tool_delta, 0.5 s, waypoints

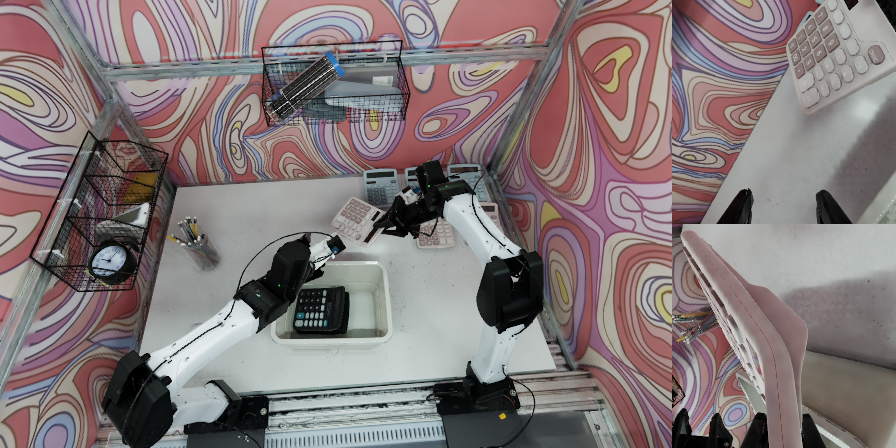R 98 798 528, -75 66 7, 61 73 -32, 13. L -79 760 460, 23 42 87, 53 70 -48, 35. Camera 997, -2 83 56, 100 2 0

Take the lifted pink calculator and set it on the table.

R507519471477511461487 L463481490498491495501
